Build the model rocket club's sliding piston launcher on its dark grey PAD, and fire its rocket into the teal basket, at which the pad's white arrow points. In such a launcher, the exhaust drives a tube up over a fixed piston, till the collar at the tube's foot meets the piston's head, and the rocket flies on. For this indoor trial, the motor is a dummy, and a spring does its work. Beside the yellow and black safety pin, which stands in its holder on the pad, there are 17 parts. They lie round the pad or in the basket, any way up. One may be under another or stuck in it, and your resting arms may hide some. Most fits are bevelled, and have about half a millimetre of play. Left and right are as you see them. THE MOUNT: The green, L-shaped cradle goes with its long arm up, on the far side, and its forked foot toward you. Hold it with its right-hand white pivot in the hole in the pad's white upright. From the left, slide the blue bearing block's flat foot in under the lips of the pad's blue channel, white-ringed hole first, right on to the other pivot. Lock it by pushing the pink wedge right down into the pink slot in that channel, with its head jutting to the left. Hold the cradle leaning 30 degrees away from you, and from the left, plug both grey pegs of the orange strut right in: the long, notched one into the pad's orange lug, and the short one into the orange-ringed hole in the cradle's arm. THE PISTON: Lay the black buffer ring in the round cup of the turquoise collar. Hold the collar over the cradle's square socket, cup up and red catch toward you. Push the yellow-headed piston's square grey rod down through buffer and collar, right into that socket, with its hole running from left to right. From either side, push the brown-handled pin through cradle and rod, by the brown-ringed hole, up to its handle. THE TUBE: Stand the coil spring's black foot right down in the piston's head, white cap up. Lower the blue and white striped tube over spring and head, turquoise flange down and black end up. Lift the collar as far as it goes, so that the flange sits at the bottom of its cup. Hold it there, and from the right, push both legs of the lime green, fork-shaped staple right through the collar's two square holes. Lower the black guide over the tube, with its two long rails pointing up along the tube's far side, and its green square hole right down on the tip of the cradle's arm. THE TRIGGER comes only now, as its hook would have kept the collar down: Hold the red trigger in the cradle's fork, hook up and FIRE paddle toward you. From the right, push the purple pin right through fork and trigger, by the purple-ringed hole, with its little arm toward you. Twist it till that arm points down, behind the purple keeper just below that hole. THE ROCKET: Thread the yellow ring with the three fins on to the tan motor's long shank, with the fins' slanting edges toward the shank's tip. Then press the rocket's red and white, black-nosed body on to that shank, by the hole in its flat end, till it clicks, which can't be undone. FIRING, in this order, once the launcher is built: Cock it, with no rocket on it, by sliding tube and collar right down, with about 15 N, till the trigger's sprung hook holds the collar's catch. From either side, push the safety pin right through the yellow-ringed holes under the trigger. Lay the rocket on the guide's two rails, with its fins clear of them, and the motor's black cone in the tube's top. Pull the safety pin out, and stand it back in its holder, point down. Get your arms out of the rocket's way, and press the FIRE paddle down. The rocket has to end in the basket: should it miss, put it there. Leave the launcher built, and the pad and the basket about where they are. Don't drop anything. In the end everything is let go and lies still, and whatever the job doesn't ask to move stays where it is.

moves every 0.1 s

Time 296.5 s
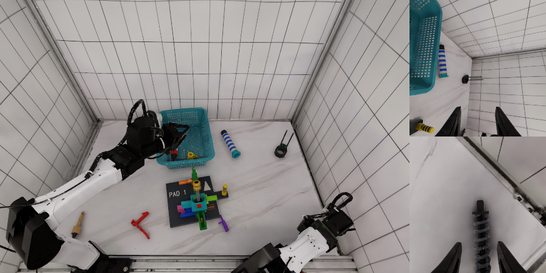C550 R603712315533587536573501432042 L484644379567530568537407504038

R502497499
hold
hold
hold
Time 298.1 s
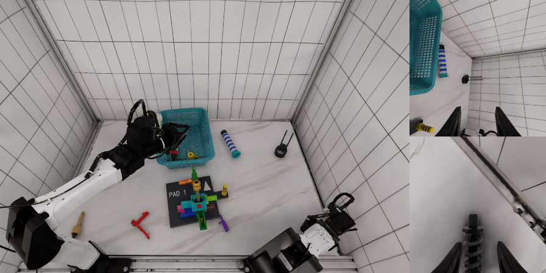C550 R608718317533587536576498435042 L484644379567530568537407504038

R497513505
R496511503
R495508502
R494508502
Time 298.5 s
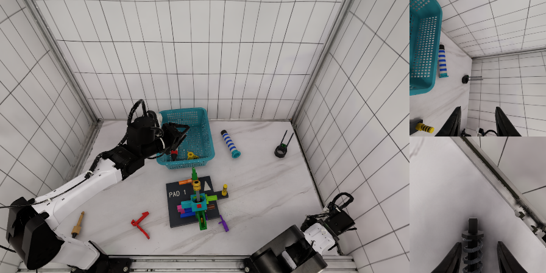C550 R609719318534587537577498436042 L484644379567530568537407504038

R494508501
R493509501
R494507500
R496504501
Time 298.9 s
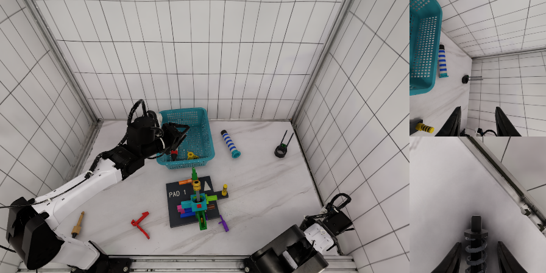C550 R608721318532587537576499436042 L484644379567530568537407504038

R499501501
hold
hold
R499501500500499501468
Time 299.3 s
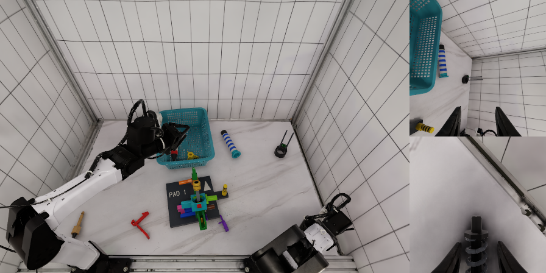C550 R608721318532587537576499435035 L484644379567530568537407504038

R499501501500499501467
R499500501500499500482
R499500500500500500488
R499500500500500500488
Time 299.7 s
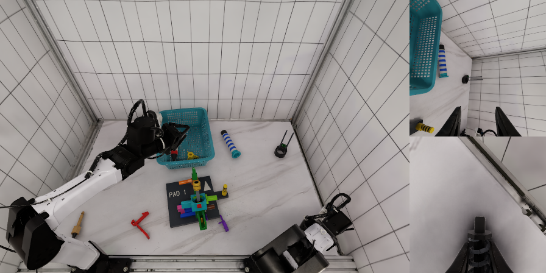C550 R608721318532587537576499435023 L484644379567530568537407504038

R499500500500500500488
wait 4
R499485500 L496501487504502504500
R499470501501500501490 L493503473509505509500
R500468501 L492504471509505510500
R494468513504500506490 L491506468511506512500
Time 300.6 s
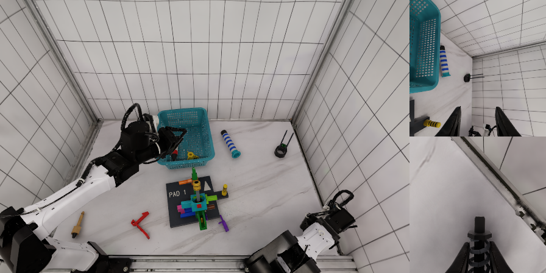C550 R608715319533586538577499436023 L482642374568529568540409498038

R483477521505499513490 L492511468512507515500
R479482523505499515490 L493519471509506515500
R476482526505500518490 L492520469510506516500
R474482527505502520490 L490522468511506517500
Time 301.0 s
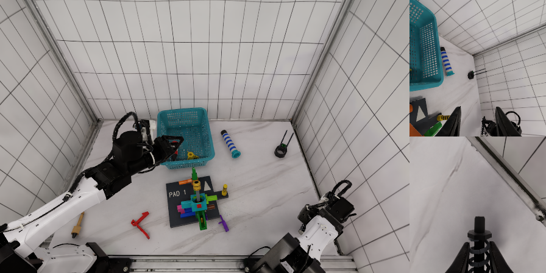C550 R603709325522588543578511438023 L479642365569527567549414484038

R476484525505502519490 L490524471509506516500
R474483524504503519490 L489525472510506516500
R470482524503503521490 L488526472511506517500
R473482522503502519490 L490529474509506516500
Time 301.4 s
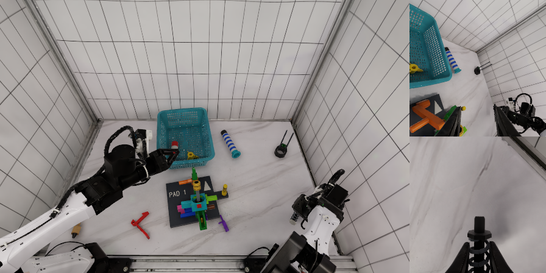C550 R594706333506589546575527439023 L476645356570527566557423471038

R471481521502503520490 L490528474510507517500
R468481520500503521490 L490530474511507517500
R470482518499502519490 L492532477509506517500
R468481518498503520490 L492535477510506517500
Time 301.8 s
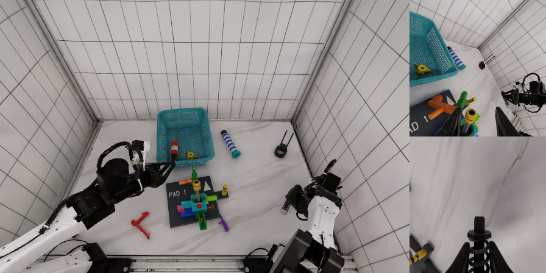C550 R584700341488587547567542439023 L473650347571527565564436457038

R465481516496504521490 L492536479511506517500
R468482514496503519490 L493535481510506516500
R467481512495503519490 L495534482511506516500
R465480511493503520490 L496533483513507515500
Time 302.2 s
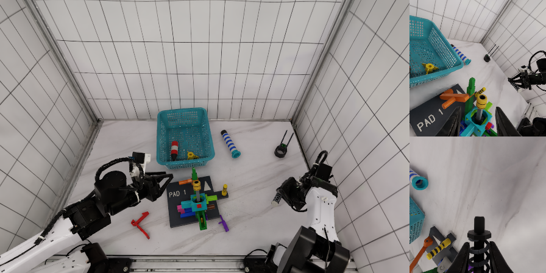C550 R574696345473586544558551437023 L471657340571530563568450446038

R468482509493502518490 L497533485511506514500
R465480509491503519490 L498535487513506514500
R463480507490503519490 L500535488515507514500
R467481506490503517490 L501532490513506512500
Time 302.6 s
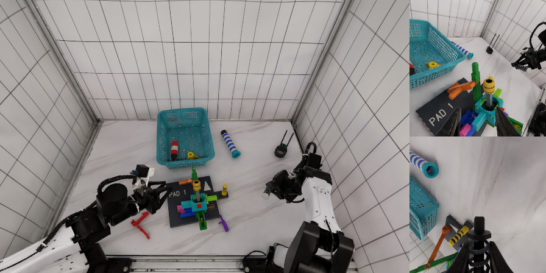C550 R562692349459583537549555432023 L470667336572532562569466437038

R466480504489503517490 L503535490514506512500
R464479503486503518490 L506536491516507512500
R468481502488503515490 L505534492515506511500
R467480501486503516490 L504536491516506511500
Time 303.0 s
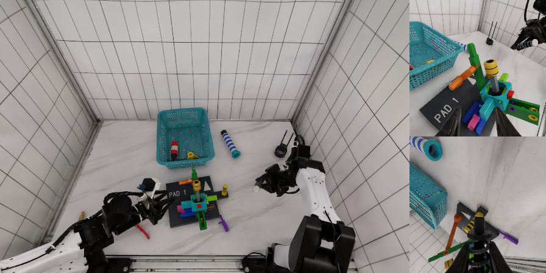C550 R552687351447580529541554426023 L471677332573531561567482428038

R465479499484503516490 L503534489518506510500
R470481500486502514490 L502532490515505509500
R467479499484502514490 L500521494510503506500
R465478497481503514490 L500504500507501502500
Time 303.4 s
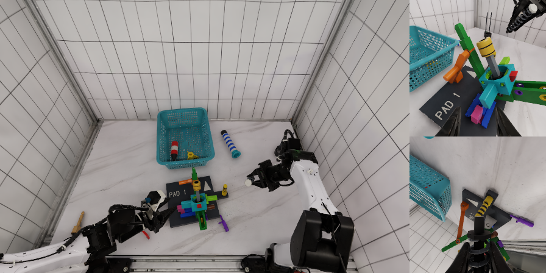C550 R542683351437576519534548419023 L472686329574531560564497423038

R470480498484503512490 L500500501505500500500
R468480497482503512490 L499504499
R467479495479503512490 L499508498
R472482496482502510490 L498511498
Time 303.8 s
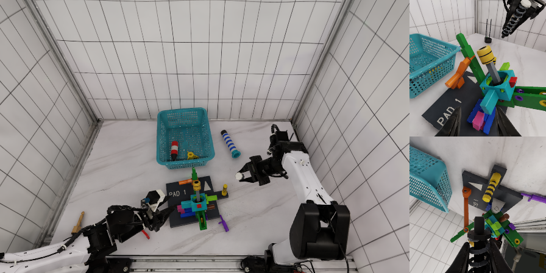C550 R532678351430571508529539413023 L472684330574527562564499423038

R470480496480502510490 L498510498499500503500
R468479494477503509490 L499507499
R474482496481502508490 L500504499
R471481495479503507490 L500504499
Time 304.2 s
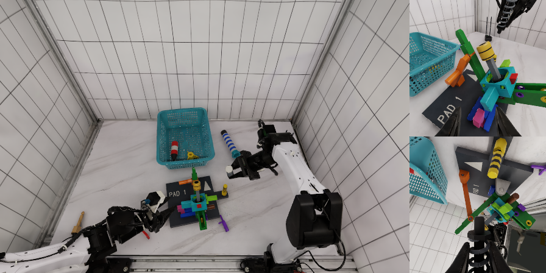C550 R522673351425566497526526407023 L472686330574528562564499423038

R470481495476503507490
R462478497473503507490
R459478498470503507490
R461481500468504505490
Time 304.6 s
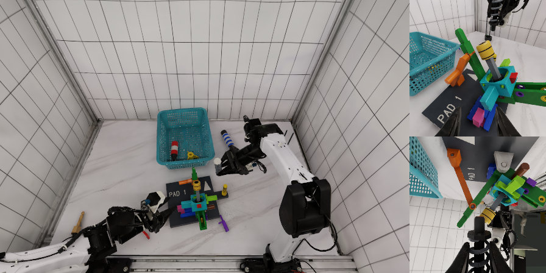C550 R510669352422560484525507403023 L472686329574528562564499423038

R462482503467505504490
R463486504467505503490
R465488502468505502490
R476490499474504501490
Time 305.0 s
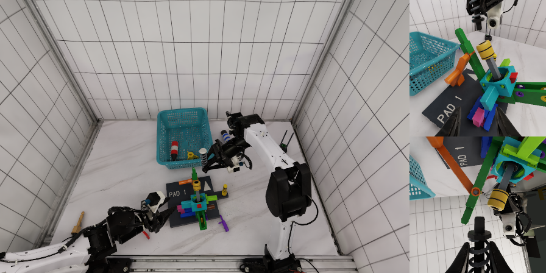C550 R498666355420552472523483404023 L472686329574528562564499423038

R480492497476504500490
R483493496477504499490
R482494497478503499490
R485496496481502499490
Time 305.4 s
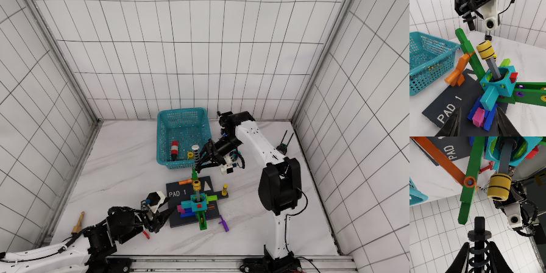C550 R492666355419548465521468408023 L472686329574528562564499423038

R491499493483502499490
R497500491485502498490
R499501490487502498490
R499504489487501498490
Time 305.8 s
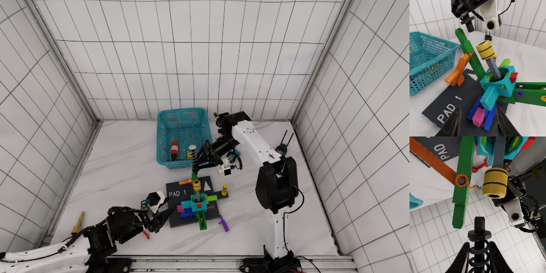C550 R490666354419546462519460410023 L472686329574528562564499423038

R499506487487501498490
R499505488487501498490
R499503490489501499490
R499499493492501500490
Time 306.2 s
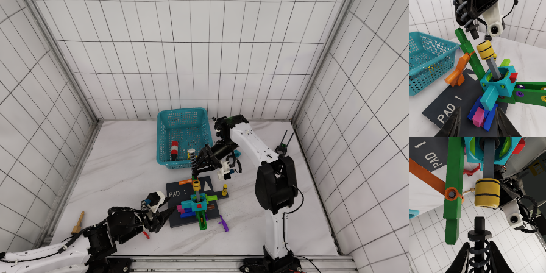C550 R490669351420545459518453413023 L472686329574528562564499423038

R500497495494501500490
R500496496495501500490
R501496496495500500490
R501496496495500501490
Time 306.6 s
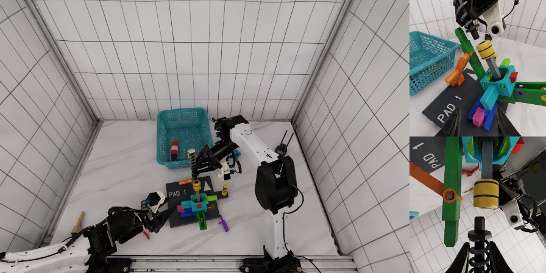C550 R490669351420544459517452414023 L472686329573528562564500423038

R501496496495500500490
R500497498497500500490
hold
hold
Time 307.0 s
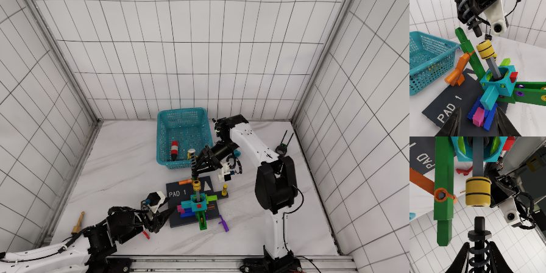C550 R490668350420543458517449416023 L472686329573528562564500423038

hold
R500502501
R500502501
hold
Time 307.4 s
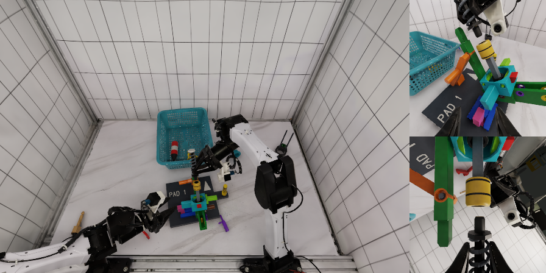C550 R490668350420542457517448416023 L472686329573528562564500423038

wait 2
R501503499500501502490
R503505498500501504490
R503507497500502504490
R503502499501502504490
R502496500503501503490
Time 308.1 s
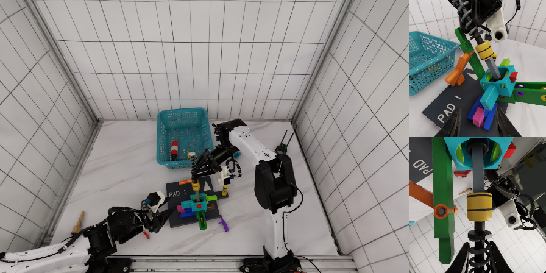C550 R490671349419539456518445418023 L472686329573528562564500423038

R502493500504501503490
R502493500504501502490
R502493500504501502490
R502493500504501502490
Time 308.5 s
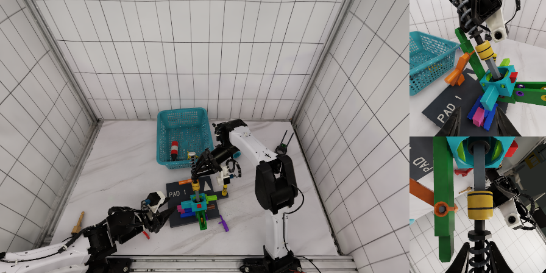C550 R489671349419539457519448417023 L472686329573528562564500423038

R502494500
R502497500
hold
hold
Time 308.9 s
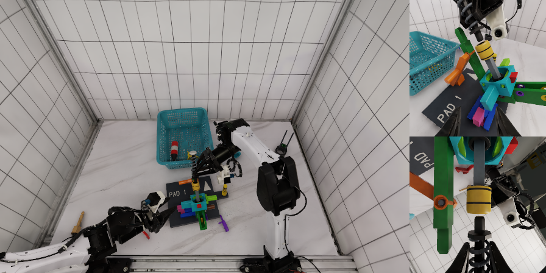C550 R490669349418539459519450416023 L472686329573528562564500423038

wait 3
R498500500500499498490
R496501500500498496490
R497500500500498496490
R498502501500499496490
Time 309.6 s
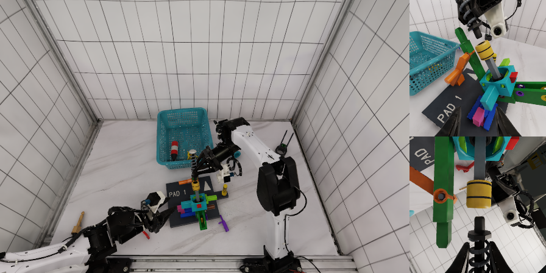C550 R490668349418539459519451415023 L472686329573528562564500423038

R499506500499499495490
R499507500498499495490
R499507500498499495490
R499507500498499495490
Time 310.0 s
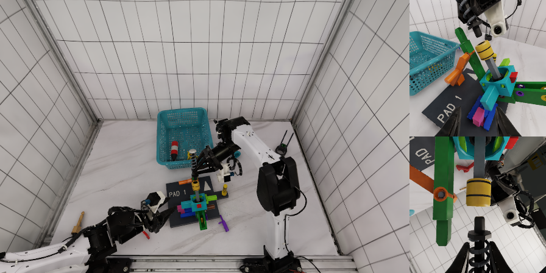C550 R490667350418540459519451415023 L472686329573528562564500423038

R499508500498499496490
R499508499498499497490
R499507500
R500503500
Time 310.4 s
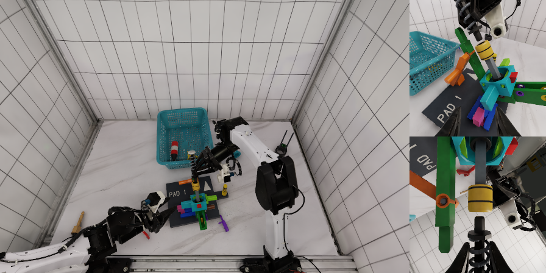C550 R490669349420542458518449416023 L472686329573528562564500423038

hold
hold
hold
R500500500
R500501499
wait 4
R500502499
R500502499
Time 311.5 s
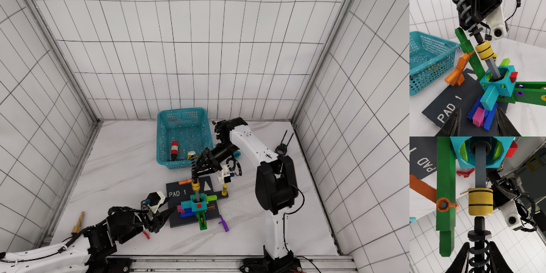C550 R490670349420542457518449416023 L472686329573528562564500423038

hold
hold
hold
hold
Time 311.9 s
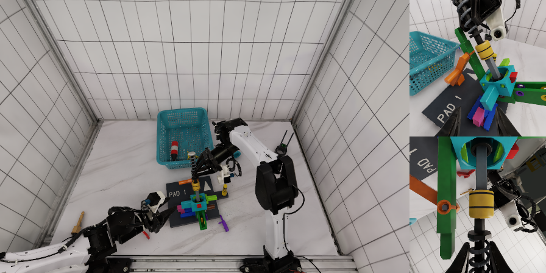C550 R490671349420542458518449416023 L472686329573528562564500423038

hold
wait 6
R500501498
R501504496
R501506495
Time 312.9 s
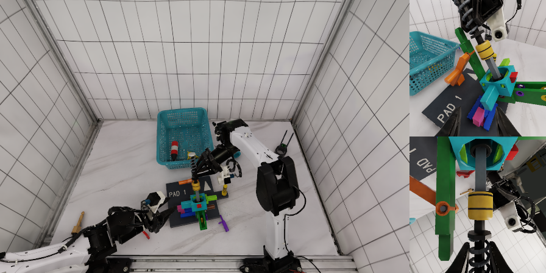C550 R490671348420542458518449416023 L472686329573528562564500423038

R501508496
R500507497
R500507497
R500504499
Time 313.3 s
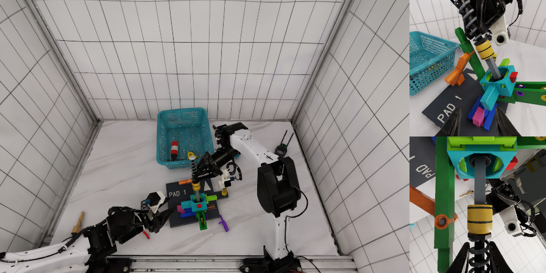C550 R490674347420542457518449416023 L472686329573528562564500423038

hold
hold
hold
R500502500
R500503499
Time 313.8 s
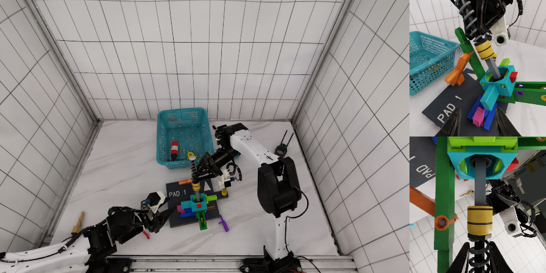C550 R490674347420542458518450416023 L472686329573528562564500423038

R500503499
R500503499
R500503500
R500503500
R500503500
R500503500
R500503500
R500503500
R500503500
R500503500
R500503500
R500503500
R500502500
R500503500
R500503500
R500502500
R500502500
R500502500
R500502500
R500502500
R500502500
R500502500
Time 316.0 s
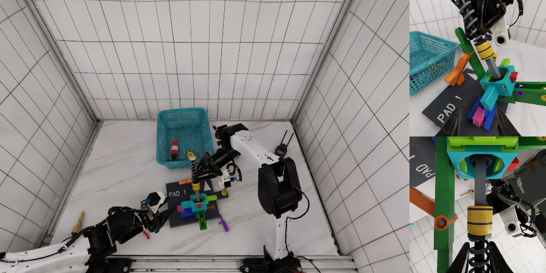C550 R490674346419541458518450415023 L472686329573528562564500423038

R500502500
R501502500
R501502500
R501502500
R500501500500500499514
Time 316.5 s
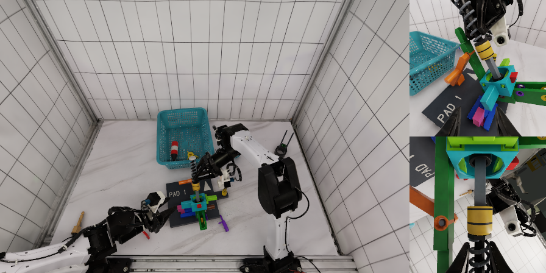C550 R490674346419541458518449416024 L472686329573528562564500423038

R499500500500500500508
R510494507501500500506
R521484515503500502500
R525481528512500505505
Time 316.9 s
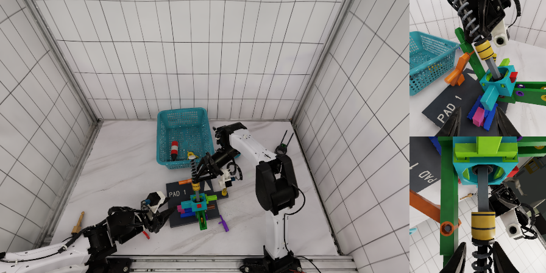C550 R492675348421543456518448416032 L472686329573528562564500423038

R526482537520500507505
R522489537526497507506
R518494536530495506500
R515498528529492504505
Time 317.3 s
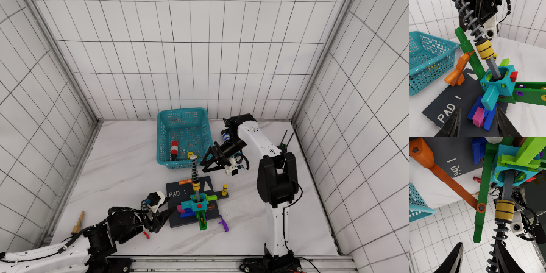C550 R499675359421549463522467408039 L472686329573528562564500423038

R513499524530490502500
R513500525530489502505
R513501525531489501500
R514501527531489500500
